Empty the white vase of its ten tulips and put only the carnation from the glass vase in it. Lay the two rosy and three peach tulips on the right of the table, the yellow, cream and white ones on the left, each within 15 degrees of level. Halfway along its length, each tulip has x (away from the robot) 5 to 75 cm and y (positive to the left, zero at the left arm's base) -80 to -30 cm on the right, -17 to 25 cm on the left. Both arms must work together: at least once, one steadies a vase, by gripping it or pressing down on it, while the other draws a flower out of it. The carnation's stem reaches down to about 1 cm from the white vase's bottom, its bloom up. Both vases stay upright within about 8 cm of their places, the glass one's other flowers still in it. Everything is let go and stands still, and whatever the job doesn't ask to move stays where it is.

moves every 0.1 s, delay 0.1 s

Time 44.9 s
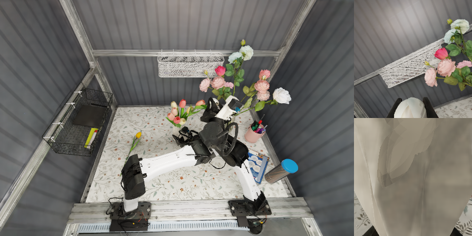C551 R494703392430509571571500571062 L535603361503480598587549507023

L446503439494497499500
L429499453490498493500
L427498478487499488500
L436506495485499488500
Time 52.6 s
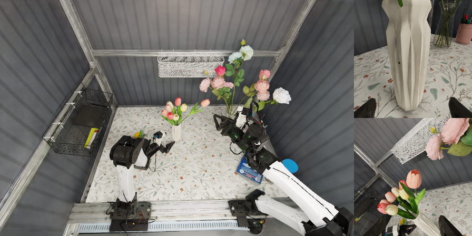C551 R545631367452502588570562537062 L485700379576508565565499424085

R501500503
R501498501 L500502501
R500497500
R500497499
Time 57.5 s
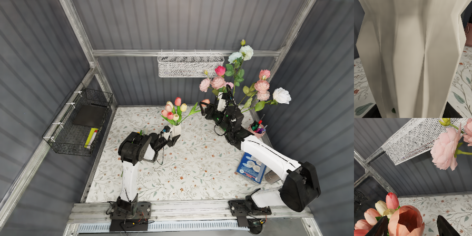C551 R531634392450505587574555539055 L495702391575509565566499424061

R494489503503498501490
R494491503503498501490
R494491503503498501490
R494491503503498500491
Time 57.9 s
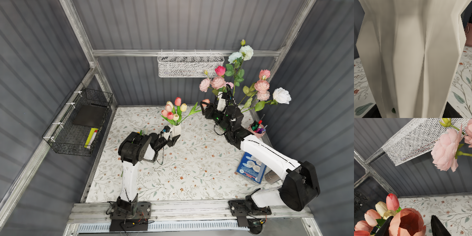C551 R531633393450504587574555540039 L495702391575509565566499424061

R495493502502498500494
R496495501
R498498500
hold
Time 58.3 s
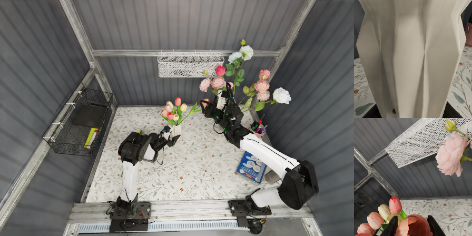C551 R530631393449502586573554542034 L495702391575509565566499424061

hold
R500501499500500500495
R500500499500500500495
R500500499500501500490
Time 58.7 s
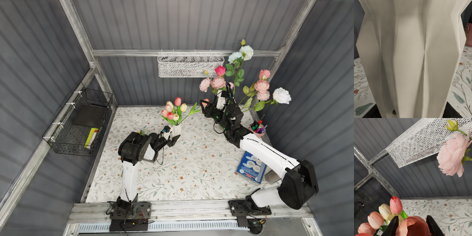C551 R529631393448502586573554543030 L495702391575509565566499424061

R501500499500501500490
R505495499500501500490
R509489499500500500490
R518475498500500500495
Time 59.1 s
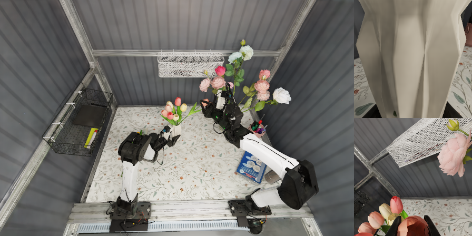C551 R529631393448502585573553543026 L495702391575509565566499424061

R526462497500500500495
R537447495500501501495
R542439492500500500505
R544438487
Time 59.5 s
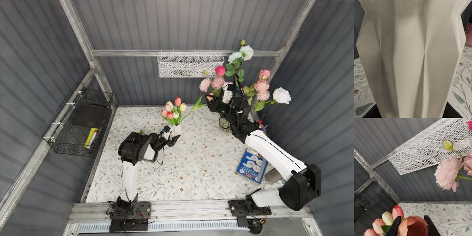C551 R538616395450499586573553543026 L495702391575509565566499424061

R544444483497498499500
R536473462493498497500
R529496443491497496500
R511529439485497490500
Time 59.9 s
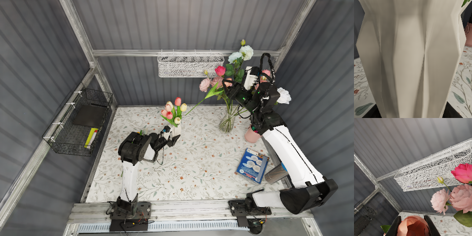C551 R551599390451496587573552544026 L495702391575509565566499424061

R498549447482497484500
R486571474477497476500
R480589495472497470500
R483595507471496466500
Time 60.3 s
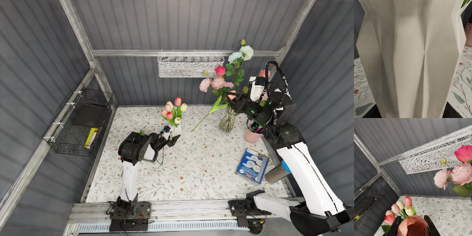C551 R548608374446516582578545543026 L495702391575509565566499424061

R488589507473495464500
R495577502477492464500
R498569497479489465500
R502566495479486465500
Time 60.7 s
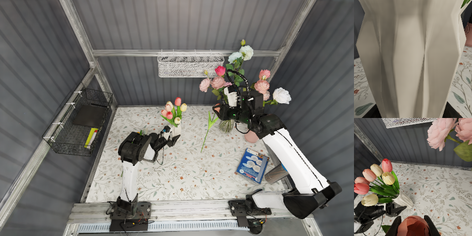C551 R542632378451553569587527541026 L495702391575509565566499424061

R503567494479483466500
R505568493478481466500
R507568491478479467500
R504569495480479471500
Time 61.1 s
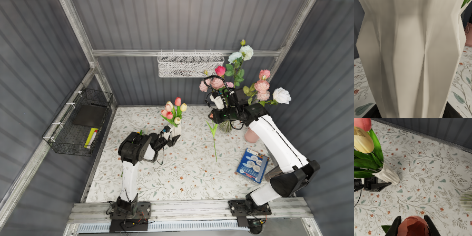C551 R540650380461578549584509553026 L495702391575509565566499424061

R500571499482480474500
R491569506487486482500
R482565513492492489500
R479562517496497494500
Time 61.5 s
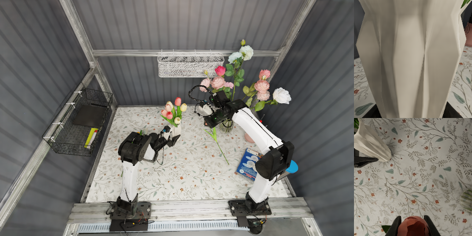C551 R537671384471590532576501566026 L495702391575509565566499424061

R479563520499499497500
R482569519
R484572518
R487573516
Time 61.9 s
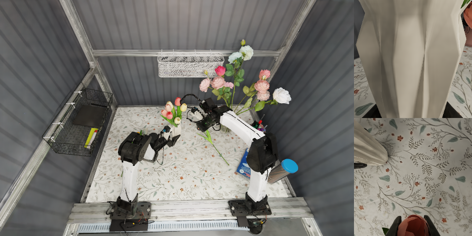C551 R529691389472591530573500568025 L495702391575509565566499424061

R489572514
R494566509
R496560506499503500500
R499545503
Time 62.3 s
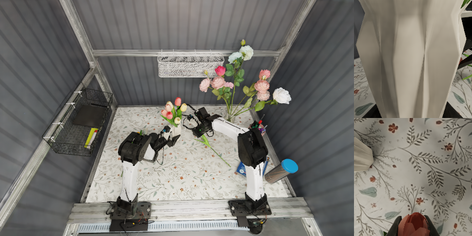C551 R526712393473592530573499568024 L495702391575509565566499424061

R500535501
R502522499499503500505
R503515497
R504512495498502499500
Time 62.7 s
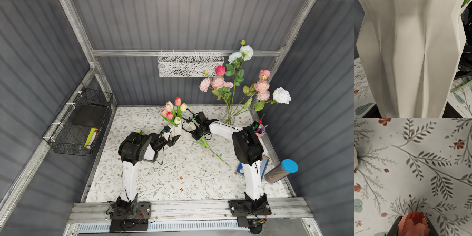C551 R525717395472590532574499568024 L495702391575509565566499424061

R505513493497502499500
R505513491496502498500
R505511492496502498500
R504507494497502498500
